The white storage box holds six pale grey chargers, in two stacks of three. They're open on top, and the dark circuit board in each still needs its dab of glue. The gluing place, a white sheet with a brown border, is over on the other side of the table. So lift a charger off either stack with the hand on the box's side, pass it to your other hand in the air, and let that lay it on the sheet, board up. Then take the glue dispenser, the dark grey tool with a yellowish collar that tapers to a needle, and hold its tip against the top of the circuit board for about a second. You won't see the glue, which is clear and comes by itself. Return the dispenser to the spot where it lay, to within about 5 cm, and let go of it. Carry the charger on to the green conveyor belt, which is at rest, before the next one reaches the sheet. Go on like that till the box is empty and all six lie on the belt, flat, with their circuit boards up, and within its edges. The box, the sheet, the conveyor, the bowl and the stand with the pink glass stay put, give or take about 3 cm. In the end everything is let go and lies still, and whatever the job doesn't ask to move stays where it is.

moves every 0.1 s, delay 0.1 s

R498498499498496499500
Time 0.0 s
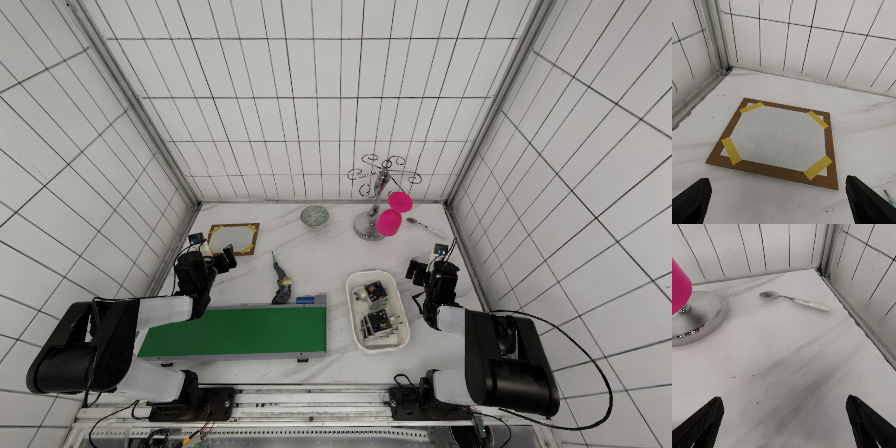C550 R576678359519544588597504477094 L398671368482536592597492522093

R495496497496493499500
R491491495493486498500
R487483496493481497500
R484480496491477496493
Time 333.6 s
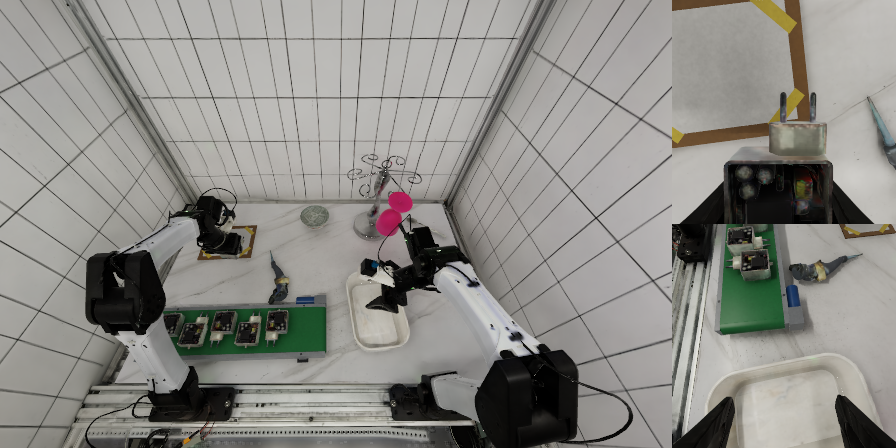C550 R520656322430571504508502600077 L408680372503596529600500492058

L526481477507496500490
L521482483507497501490
L523481485507497500490
L523482483507496500490
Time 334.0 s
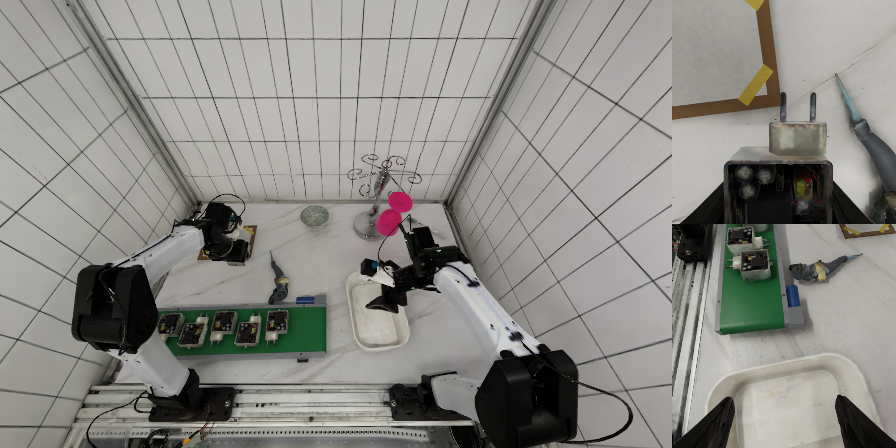C550 R520656322430571504508502600077 L417678363502595530600500493058

L526484477506496500490
L521484482506497500490
L521484482507496500490
L521486480506496500490
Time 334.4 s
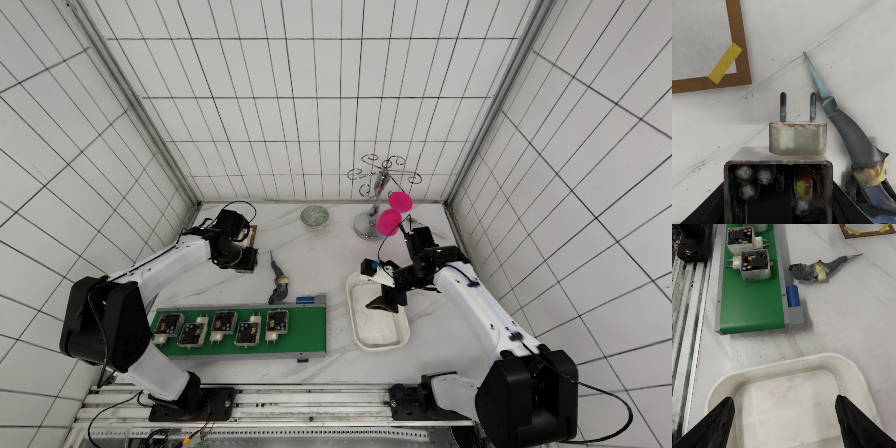C550 R520656322430571504508502600077 L426677356502595531600500493058

L524487474505495500490
L520486481505496500490
L519486480505496500490
L520488477505495500490
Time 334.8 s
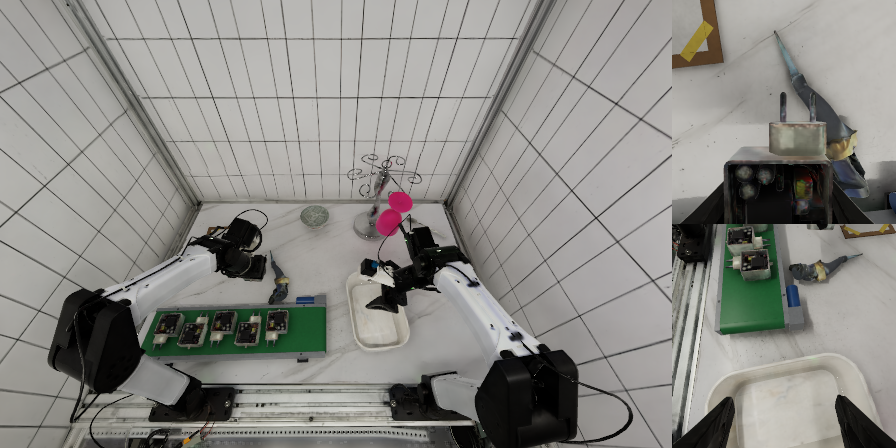C550 R520656322430571504508502600077 L434675348502595532600500493058

L523489471504495501490
L519489477504496500490
L517489478504495500490
L516490476504494500490
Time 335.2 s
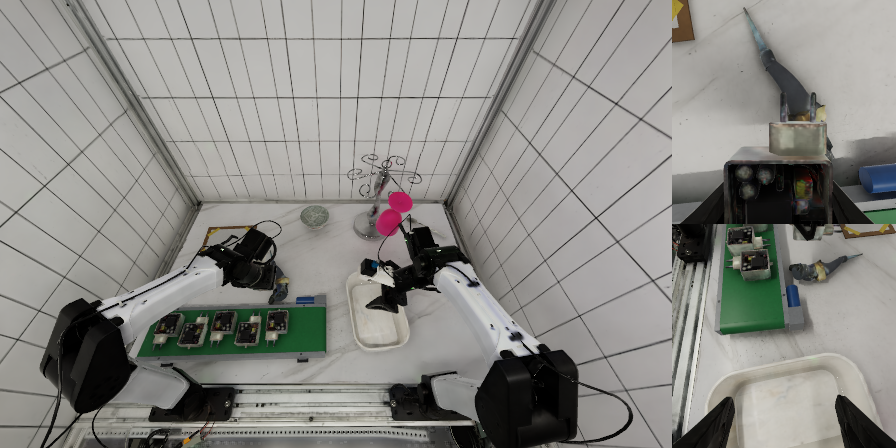C550 R520656322430571504508502600077 L443674339502595533600501493058

L521490471504494501490
L517490477504495500490
L516490478504494500490
L515490477504493500490
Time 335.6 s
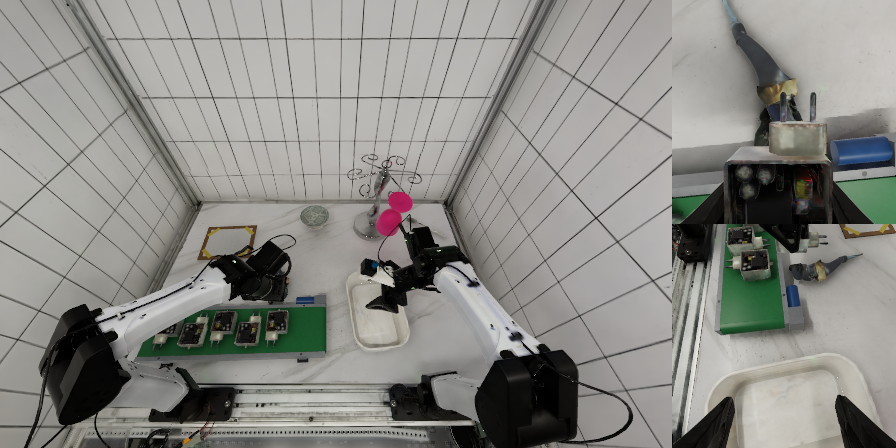C550 R520656322430571504508502600077 L452673331501594533600501494058

L520490473504494501490
L517489478504495500490
L516488481504494499490
L518487481504493499490
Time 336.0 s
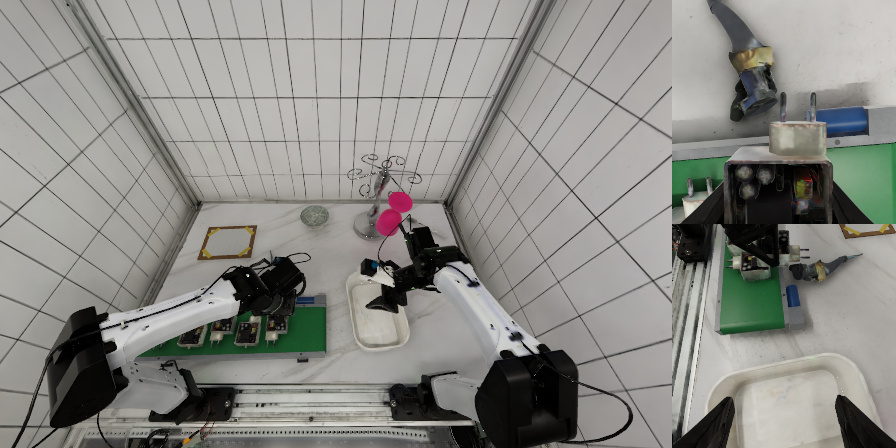C550 R520656322430571504508502600077 L459674321499595532600502495058

L524486478505494499490
L521488483504495500490
L519492483504494500490
L516494484504493501490
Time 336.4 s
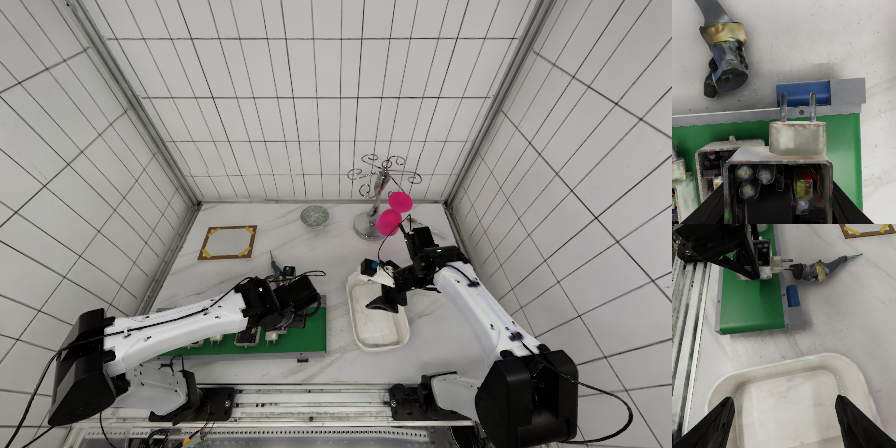C550 R520656322430571504508502600077 L468672313501594533600501496058

L516494483504494501490
L516494486504495500490
L510498493504495500490
L505501497504496501490
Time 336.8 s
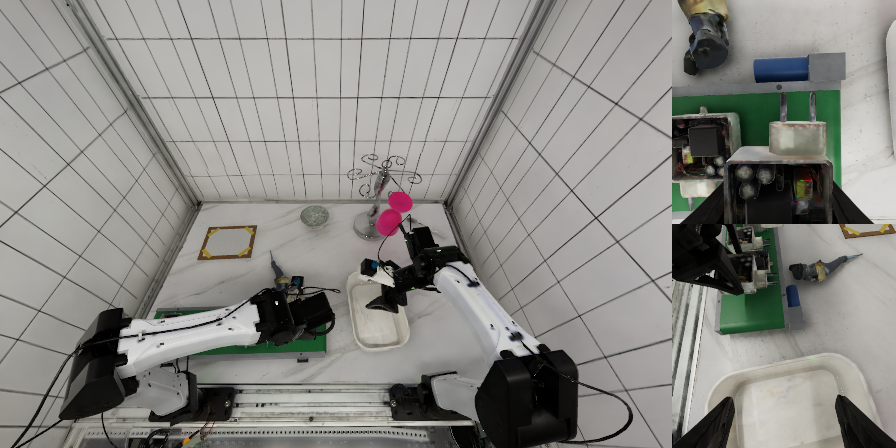C550 R520656322430571504508502600077 L474672306499594533600501499058

L503503499504497501490
L503503500504497501490
L503502502504498500490
L501503503504498500490
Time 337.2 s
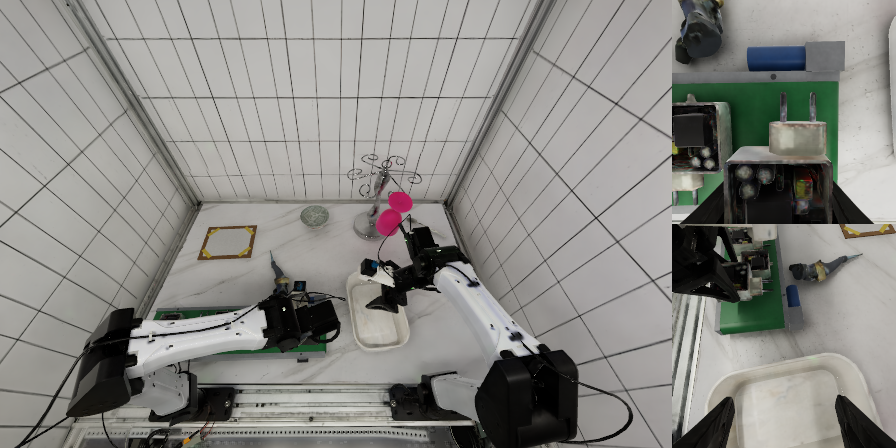C550 R520656322430571504508502600077 L476675304498594533600502501058

L499504504504499500490
L498507504504499501490
L496508504503499502490
L497505504503500501490
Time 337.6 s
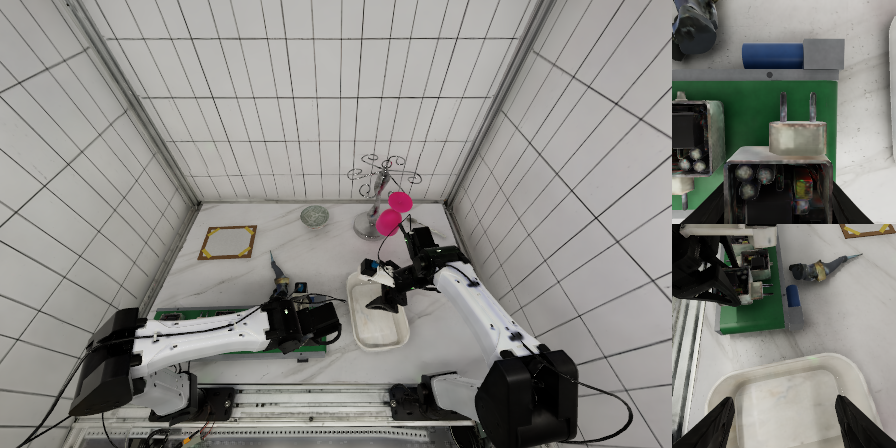C550 R520656322430571504508502600077 L477676304499594534600501502058

L497502504504500501490
L497500504504500501490
L497498504504500501490
L497498504503500501490
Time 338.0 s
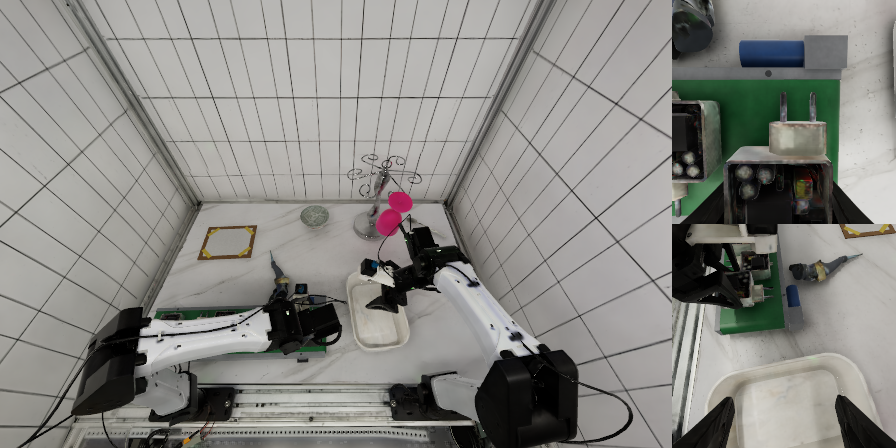C550 R520656322430571504508502600077 L477678304499594534600501502058

L496498503503500502490
L496498503503500502490
L497499502
L497499501
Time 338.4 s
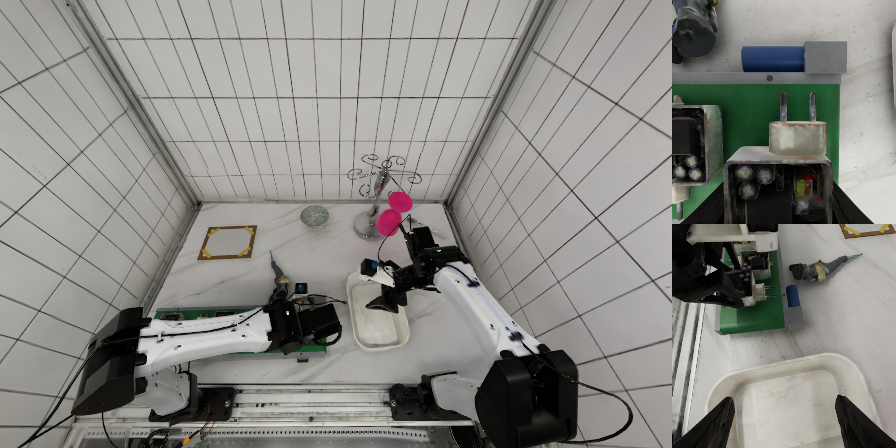C550 R520656322430571504508502600077 L476677305498593536600501502058

L498499500
hold
hold
hold
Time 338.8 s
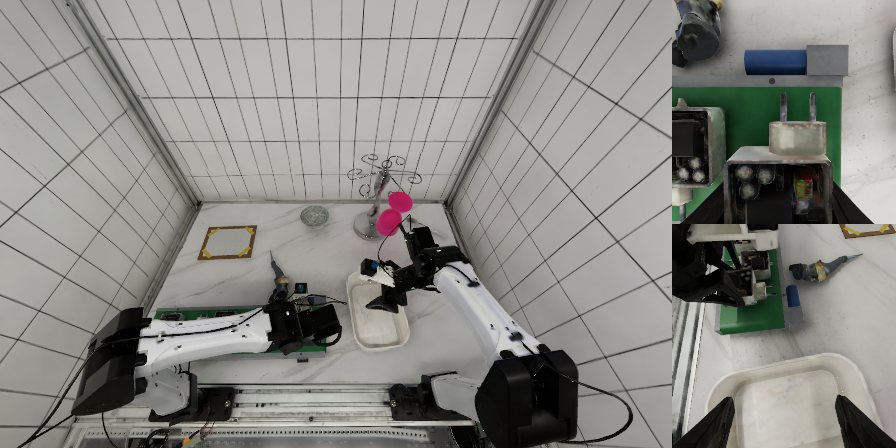C550 R520656322430571504508502600077 L476677305497593537600502502058

hold
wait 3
L501504499
L502509498500499499490
L502512498
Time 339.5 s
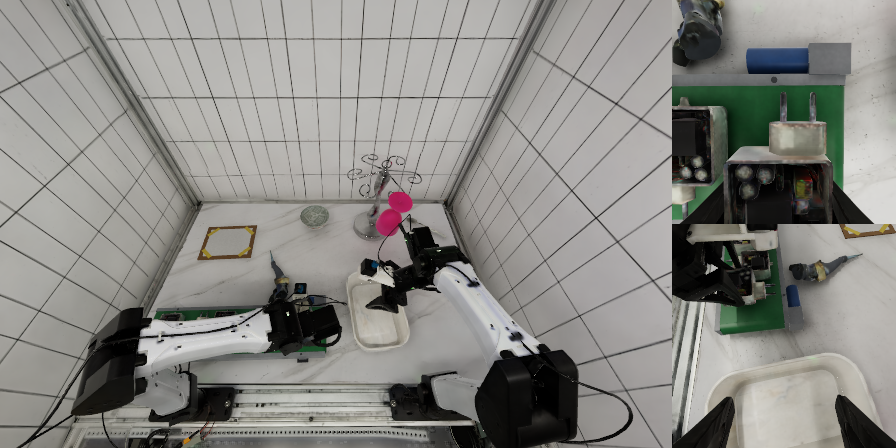C550 R520656322430571504508502600077 L475678305496593537600503502058

L503513499
L504511501
L505511501
L505508502
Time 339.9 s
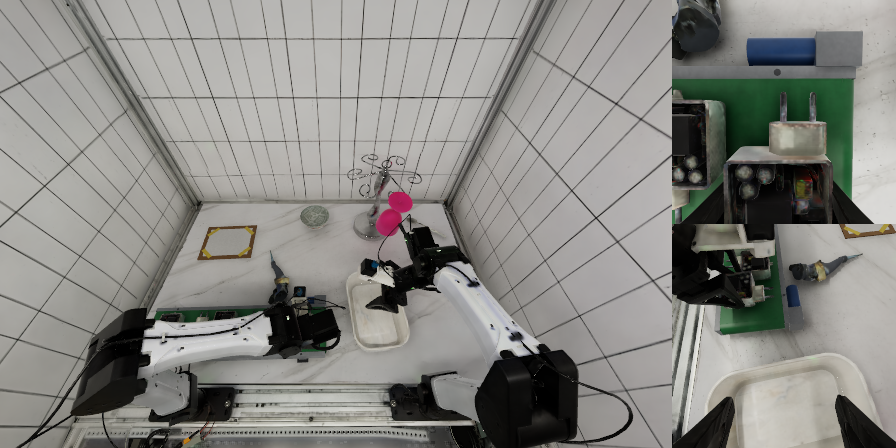C550 R520656322430571504508502600077 L475680304497593537600503503058

L504507502
L503506501
L503506501
L502506501
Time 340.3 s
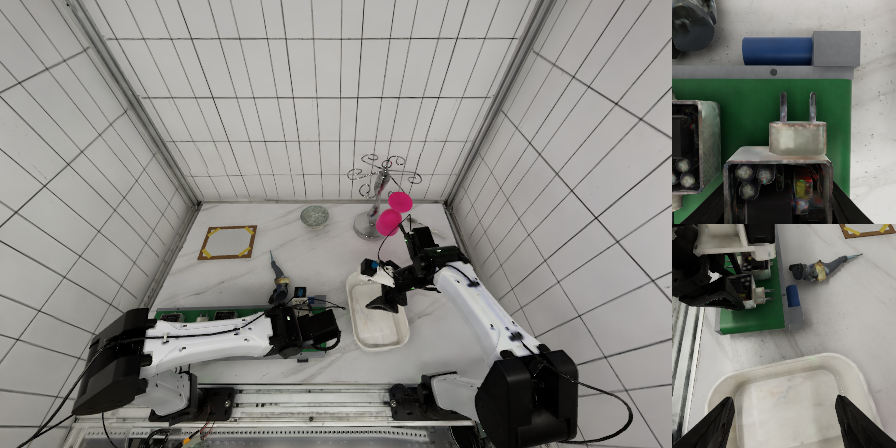C550 R520656322430571504508502600077 L475681304497593537600502503058

L502505501
L502504501500500500516
L501502501500500500516
L501501500500500500512
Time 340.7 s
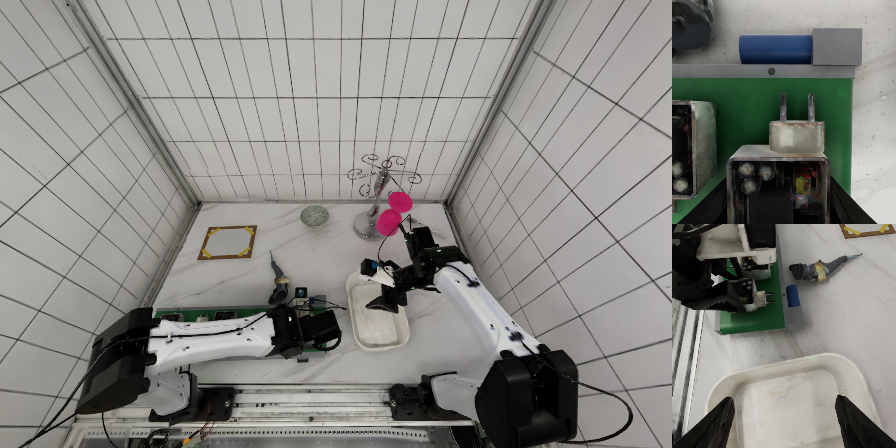C550 R520656322430571504508502600077 L476682304497593537600502503067

hold
hold
hold
hold
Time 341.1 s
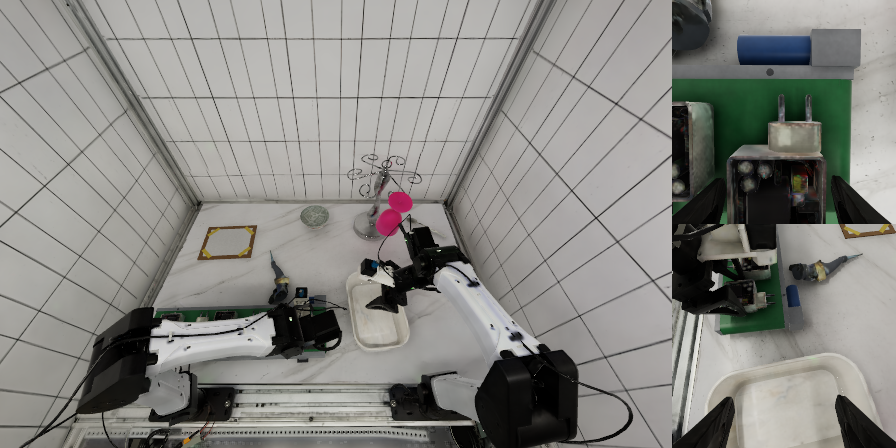C550 R520656322430571504508502600077 L476682304497593537600502503073

hold
L500489500
L499477500
L500455502
L502436505501500499500
L499431515505500498507
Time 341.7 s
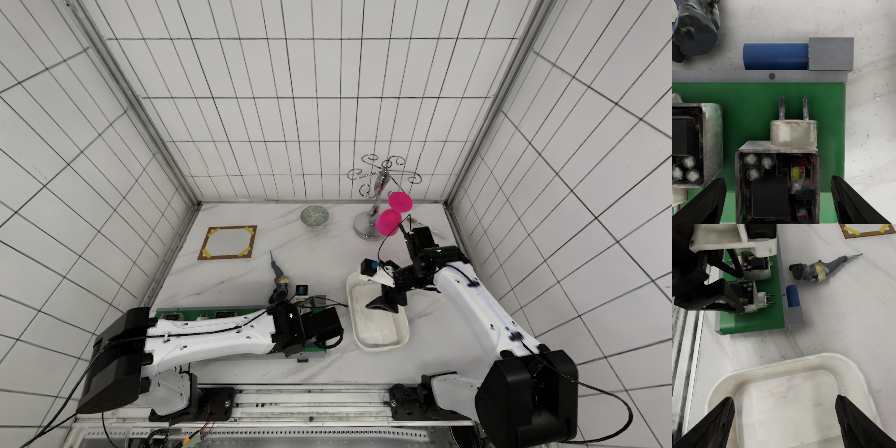C550 R520656322430571504508502600077 L477677305496593537600503503073

L493434524508500500507
L487450527509500502507
L487461528509500503500
L489472522507501503505
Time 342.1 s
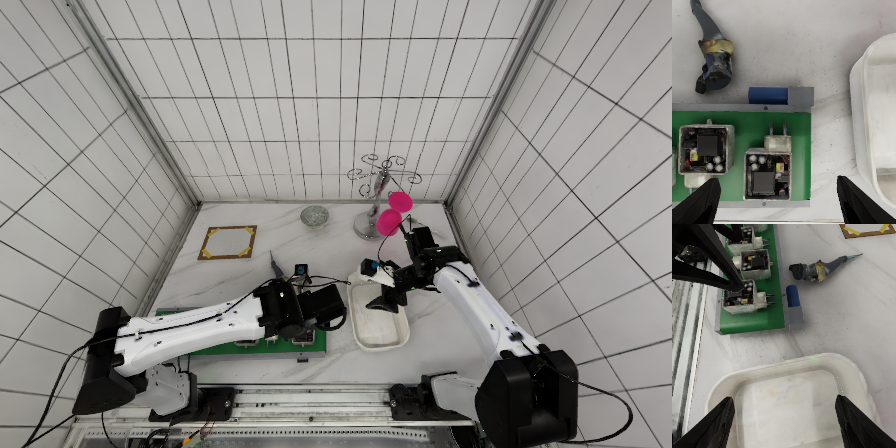C550 R520656322430571504508502600077 L479659311499590543600499505081

L492476518506502502500
L495481513505502501500
L496486509503502501500
L497488505
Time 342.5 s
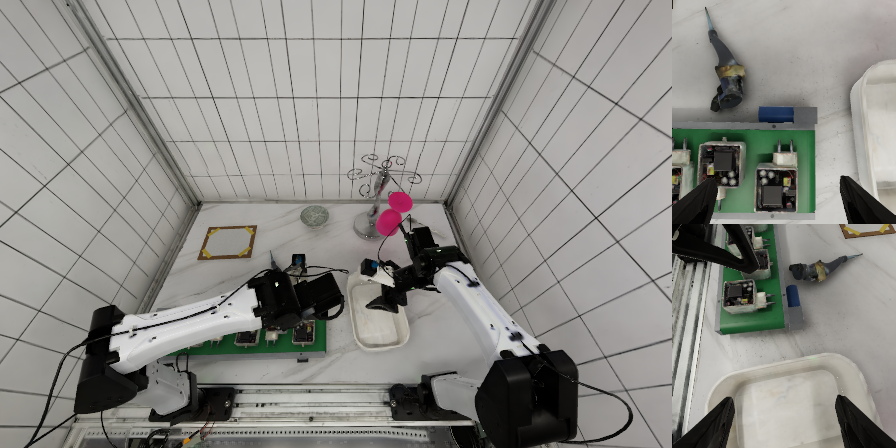C550 R520656322430571504508502600078 L477655315496588547600502504085

L498489505
L499489505
L499490505
L499491504
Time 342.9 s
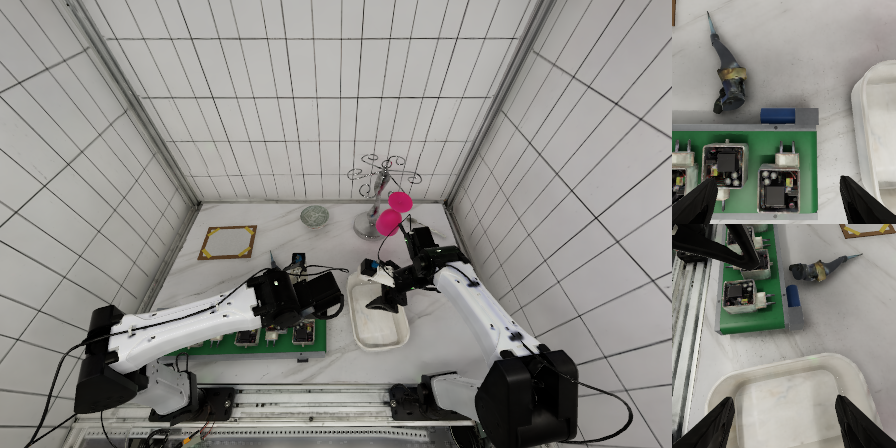C550 R520656322430571504508502600078 L477654316496588548600503503085

L499495502
L499496500
L500497500
L500497500
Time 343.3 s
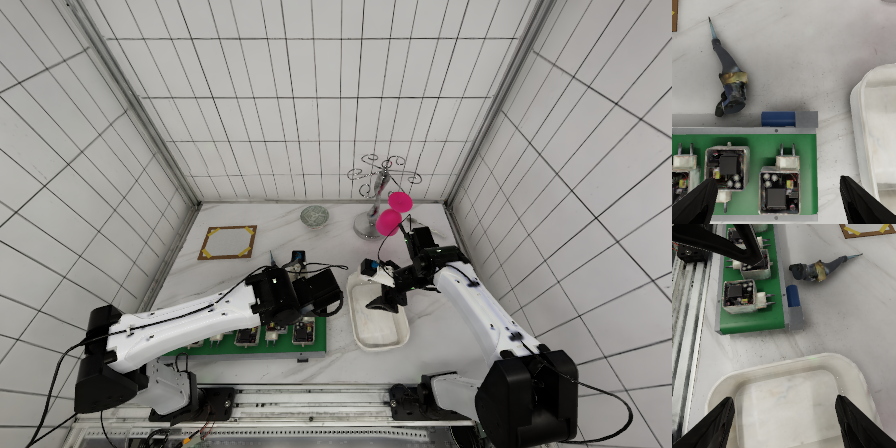C550 R520656322430571504508502600078 L476653317496587548600503503085

L500497500
L500497500
L500498500
hold
hold
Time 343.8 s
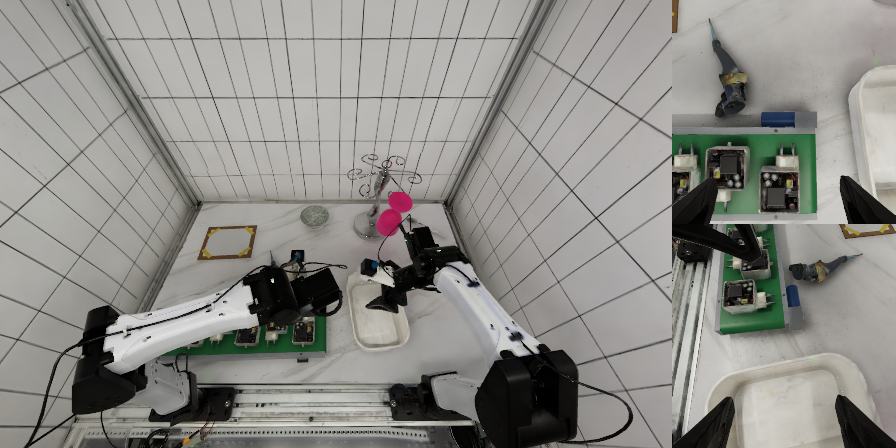C550 R520656322430571504508502600078 L476653317497587549600502503085

hold
hold
hold
hold
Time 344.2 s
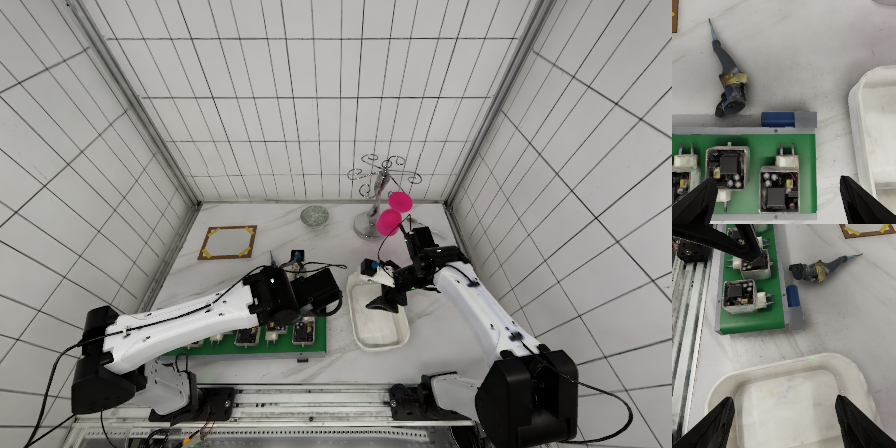C550 R520656322430571504508502600078 L476653317497587549600502503085

hold
hold
hold
hold
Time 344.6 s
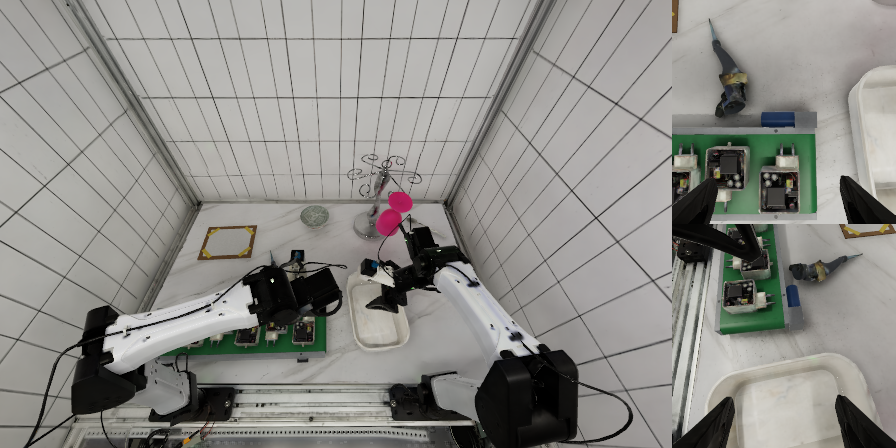C550 R520656322430571504508502600078 L476652317497587549600502503085

hold
hold
hold
hold
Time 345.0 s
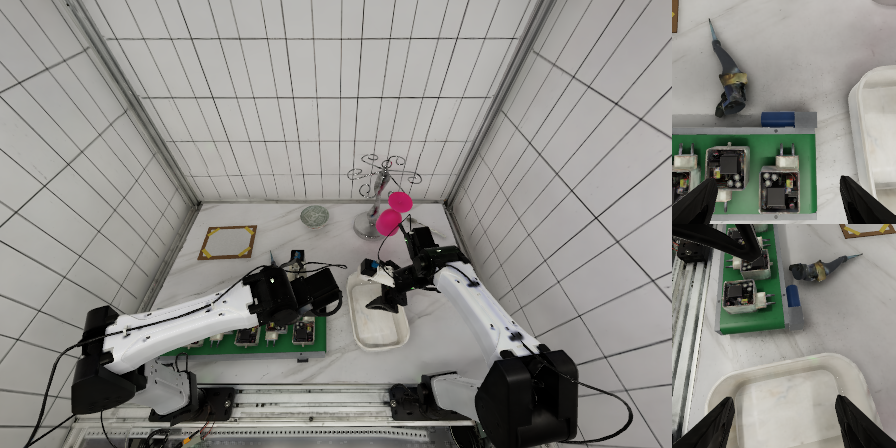C550 R520656322430571504508502600078 L476652317497587549600502503085

done
